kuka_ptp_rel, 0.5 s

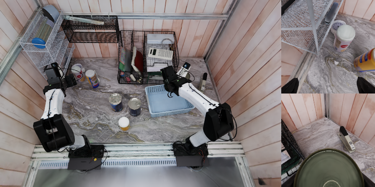R joints 26 85 66 -34 55 48, 373 -272 217, 66 -58 -47, -67 -75 -1, 75. L joints 21 78 60 -23 1 0, 376 444 197, 71 26 -66, 35 -94 0, 87. Camera -189 0 948, 53 -2 -85, -2 -100 1

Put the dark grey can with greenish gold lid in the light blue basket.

R: PTP_REL {A1 -0.16, A2 0.29, A3 -1.23, A4 1.78, A5 -0.30, A6 0.35}
R: GRIP(58.3)
